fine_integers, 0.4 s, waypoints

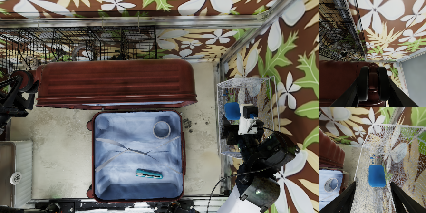R 448 -502 326, 70 -2 -71, 5 -100 8, 72. L 549 109 483, 76 -65 -2, 2 0 100, 46. Camera 449 -241 933, 7 0 -100, -2 -100 0
44797,-50220,32632,28572,1217,11704,7193,54949,10859,48310,14721,6904,6590,4618

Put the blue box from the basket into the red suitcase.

45392,-51652,32916,28154,1260,11983,7186,55228,12184,48609,14624,7243,6928,147
